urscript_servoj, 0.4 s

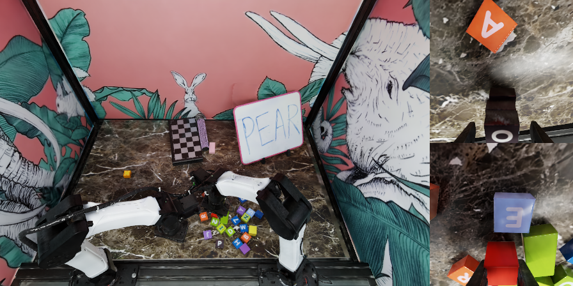R joints 48 108 69 -51 0 70, 220 -60 30, -1 0 -100, -38 -93 0, 28. L joints -59 90 51 -52 -1 -47, 124 91 50, -1 1 -100, -23 -97 0, 54. Camera -136 -36 910, 63 -2 -78, -1 -100 2
servoj([0.8342, 1.8859, 1.2018, -0.8978, 0.0035, 1.2151]) # right
rq_move(178) # right
servoj([-1.0342, 1.5647, 0.8978, -0.9016, -0.0099, -0.8255]) # left
rq_move(107) # left

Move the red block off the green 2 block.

servoj([0.7995, 1.8645, 1.2961, -1.0253, 0.0059, 1.1197]) # right
rq_move(206) # right
servoj([-1.0197, 1.4665, 1.0168, -1.1086, -0.0263, -0.8121]) # left
